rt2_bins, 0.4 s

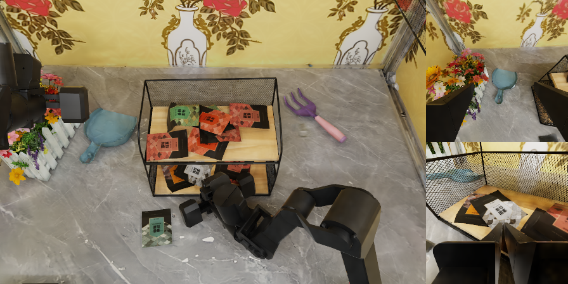R 318 14 27, 80 46 -39, 49 -87 -1, 3. L 354 310 299, 77 2 -64, 0 -100 -2, 86. Camera -108 -2 812, 58 0 -82, 0 -100 1

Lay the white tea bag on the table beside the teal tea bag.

0 111 125 139 122 136 128 219 128 128 128 128 128 128 1
